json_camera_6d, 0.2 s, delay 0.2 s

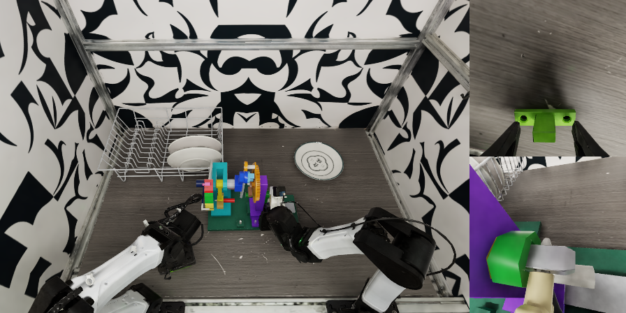R 106 174 920, -28 -34 90, 96 0 29, 0. L -174 327 830, -4 53 85, 95 -24 20, 53. Camera 887, 1 -63 -78
{"right": {"position": [0.106, 0.174, 0.920], "rotation": [0.097, -0.941, -0.324, 0.956, -0.003, 0.294], "gripper": 0.000}, "left": {"position": [-0.174, 0.327, 0.830], "rotation": [-0.306, -0.814, 0.493, 0.951, -0.237, 0.198], "gripper": 0.053}}

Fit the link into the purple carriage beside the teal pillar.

{"right": {"position": [0.106, 0.174, 0.920], "rotation": [0.097, -0.941, -0.324, 0.956, -0.003, 0.294], "gripper": 0.000}, "left": {"position": [-0.174, 0.335, 0.836], "rotation": [-0.296, -0.808, 0.509, 0.954, -0.227, 0.195], "gripper": 0.053}}
